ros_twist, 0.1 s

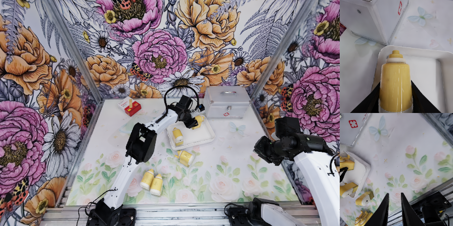R 220 -335 192, 35 0 -94, -66 -71 -25, 25. L 484 -101 66, 25 -61 -75, -93 -36 -1, 49. Camera -62 58 798, 65 -1 -76, -1 -100 0

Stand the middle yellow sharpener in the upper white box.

right_twist: {linear: {x: 0.000, y: 0.000, z: 0.000}, angular: {x: 0.00, y: 0.00, z: 0.00}}
right_gripper: {position: 0.025}
left_twist: {linear: {x: 0.001, y: -0.001, z: 0.005}, angular: {x: 0.00, y: 0.00, z: 0.00}}
left_gripper: {position: 0.063}
